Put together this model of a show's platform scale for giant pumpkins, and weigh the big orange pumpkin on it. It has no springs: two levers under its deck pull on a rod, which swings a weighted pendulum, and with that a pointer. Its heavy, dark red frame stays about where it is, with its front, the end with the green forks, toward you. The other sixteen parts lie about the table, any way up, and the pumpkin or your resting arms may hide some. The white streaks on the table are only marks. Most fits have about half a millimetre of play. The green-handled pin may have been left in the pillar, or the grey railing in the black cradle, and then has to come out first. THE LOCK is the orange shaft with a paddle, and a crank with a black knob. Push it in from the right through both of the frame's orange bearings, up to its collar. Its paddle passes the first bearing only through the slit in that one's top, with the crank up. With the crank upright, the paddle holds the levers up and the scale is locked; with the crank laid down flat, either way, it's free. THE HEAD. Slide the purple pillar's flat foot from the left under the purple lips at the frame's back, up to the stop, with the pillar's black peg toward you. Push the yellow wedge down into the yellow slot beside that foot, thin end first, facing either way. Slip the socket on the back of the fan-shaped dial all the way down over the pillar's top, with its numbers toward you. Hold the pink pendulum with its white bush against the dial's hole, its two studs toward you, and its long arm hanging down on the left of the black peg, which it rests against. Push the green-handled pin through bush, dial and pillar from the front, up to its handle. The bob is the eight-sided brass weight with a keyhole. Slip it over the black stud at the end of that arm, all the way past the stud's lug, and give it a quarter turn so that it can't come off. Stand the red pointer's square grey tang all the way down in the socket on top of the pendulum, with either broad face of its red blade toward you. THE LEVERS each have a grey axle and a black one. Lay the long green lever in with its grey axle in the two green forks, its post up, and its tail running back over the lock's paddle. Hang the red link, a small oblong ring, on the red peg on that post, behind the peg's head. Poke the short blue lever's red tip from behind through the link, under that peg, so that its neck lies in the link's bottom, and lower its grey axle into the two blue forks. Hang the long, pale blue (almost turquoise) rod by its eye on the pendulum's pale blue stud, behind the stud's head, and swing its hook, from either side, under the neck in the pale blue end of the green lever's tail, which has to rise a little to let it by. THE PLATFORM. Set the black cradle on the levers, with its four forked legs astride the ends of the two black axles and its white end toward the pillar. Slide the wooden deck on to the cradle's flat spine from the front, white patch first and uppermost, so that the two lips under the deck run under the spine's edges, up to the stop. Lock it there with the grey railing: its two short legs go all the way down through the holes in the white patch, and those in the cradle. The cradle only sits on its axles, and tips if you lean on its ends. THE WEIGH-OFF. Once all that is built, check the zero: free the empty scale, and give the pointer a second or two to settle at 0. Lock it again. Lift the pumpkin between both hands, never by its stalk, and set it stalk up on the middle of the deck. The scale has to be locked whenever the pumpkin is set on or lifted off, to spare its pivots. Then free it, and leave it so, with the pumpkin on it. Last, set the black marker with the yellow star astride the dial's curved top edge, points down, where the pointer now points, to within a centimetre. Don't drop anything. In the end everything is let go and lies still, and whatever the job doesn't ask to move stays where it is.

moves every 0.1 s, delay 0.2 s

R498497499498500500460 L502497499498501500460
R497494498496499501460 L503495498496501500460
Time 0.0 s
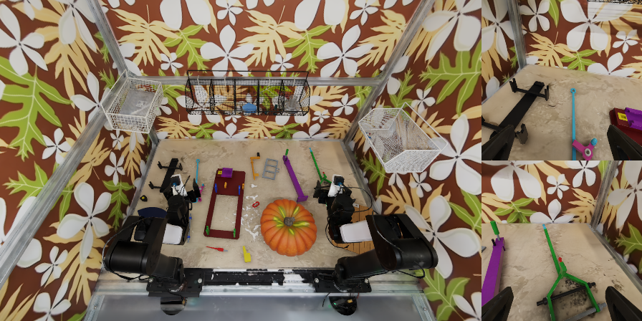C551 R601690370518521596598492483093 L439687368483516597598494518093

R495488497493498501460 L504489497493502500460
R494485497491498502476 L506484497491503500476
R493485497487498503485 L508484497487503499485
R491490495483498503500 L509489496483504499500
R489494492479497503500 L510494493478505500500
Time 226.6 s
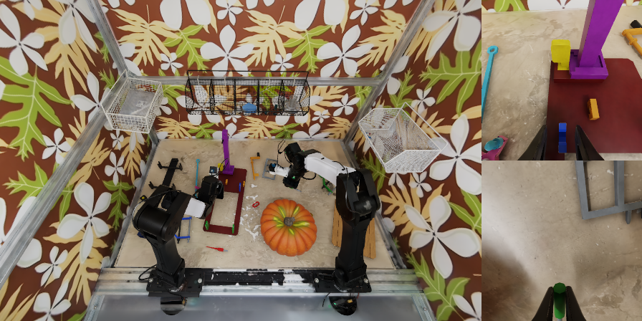C551 R559711379491599510544495589012 L472711381510556582599499488028

R507515492493503498490
R507516492493503498490
R506516492494503499490
R506515492494503499490
R506514492494503499490
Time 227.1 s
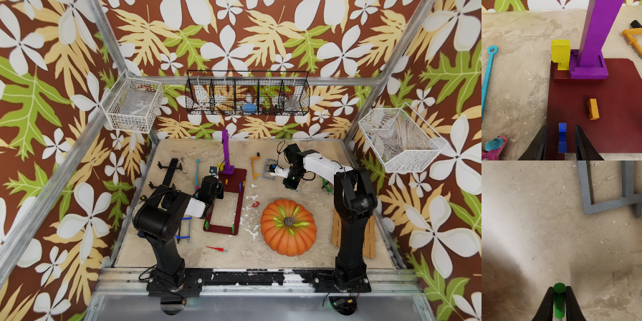C551 R560713379492599509546496589012 L472711381510556582599499488028

R506512493494503499490
R506511492493503499490
R506512491493502499490
R506511491493502499490
R505508491494502499490
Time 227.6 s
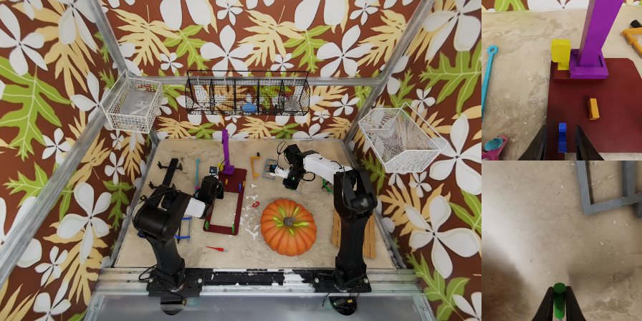C551 R560714379492599508546496589012 L472711381510556582599499488028

R503504493495501499490
R500501495
R499499498
R498498501
R498497503
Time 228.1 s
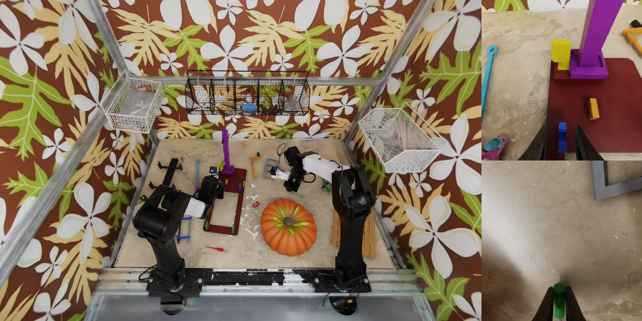C551 R562717376494600502548501588012 L472711381510556582599499488028

R497497503
R498499502
R498499501
hold
hold
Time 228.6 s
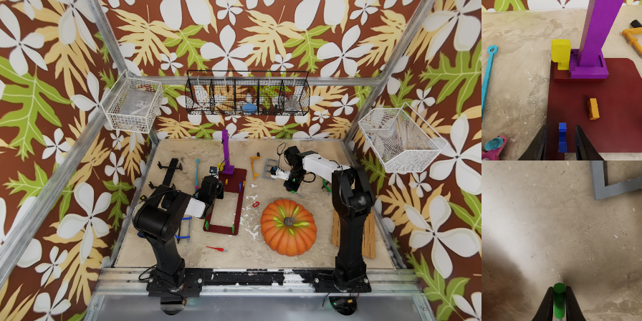C551 R561716377494600503548501588012 L472711381510556582599499488028

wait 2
R500503500 L502500499500501500472
R500505500 L503500498500501501472
R501506500 L503500498500501501490
R501508500 L501500499500500500495
R501507500501500500490 L501500499500500500495
R501507499 L501500499500500500495
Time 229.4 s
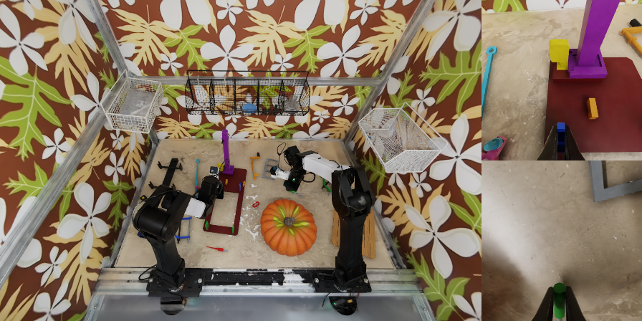C551 R561717377493600503548501588012 L473711381511556582599500487006

R501509498
R502510497
R502510496
R502510496
R502508496
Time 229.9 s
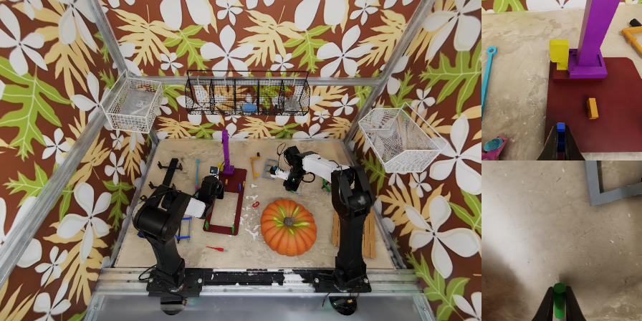C551 R561718378493600504548500588012 L473711381511556582599500487006

R502507496
R502507496
R502507496
R502505497
R501504498
